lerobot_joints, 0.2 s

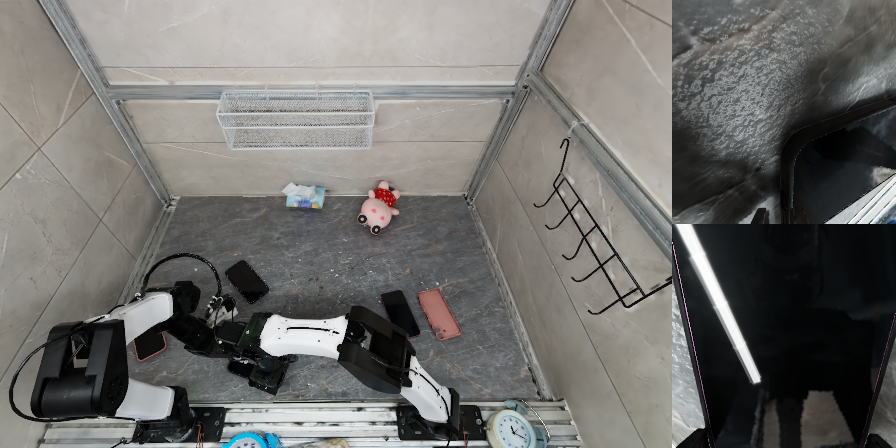R joints 74 124 95 -61 0 2, 113 89 24, -1 -1 -100, 95 -32 -1, 72. L joints 3 84 36 -56 30 24, 157 229 24, -18 -51 -84, -26 -80 54, 12. Camera -117 -57 888, 64 -1 -77, -1 -100 0
{"right_j1.pos": 74.4, "right_j2.pos": 124.5, "right_j3.pos": 94.6, "right_j4.pos": -61.1, "right_j5.pos": 0.0, "right_j6.pos": 2.3, "right_grip.pos": 78, "left_j1.pos": 2.6, "left_j2.pos": 83.6, "left_j3.pos": 36.5, "left_j4.pos": -55.9, "left_j5.pos": 30.3, "left_j6.pos": 24.4, "left_grip.pos": 14}

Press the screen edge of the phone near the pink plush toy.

{"right_j1.pos": 74.4, "right_j2.pos": 126.5, "right_j3.pos": 93.0, "right_j4.pos": -61.1, "right_j5.pos": 0.1, "right_j6.pos": 2.2, "right_grip.pos": 78, "left_j1.pos": 2.6, "left_j2.pos": 83.1, "left_j3.pos": 36.5, "left_j4.pos": -56.1, "left_j5.pos": 30.4, "left_j6.pos": 23.8, "left_grip.pos": 13}
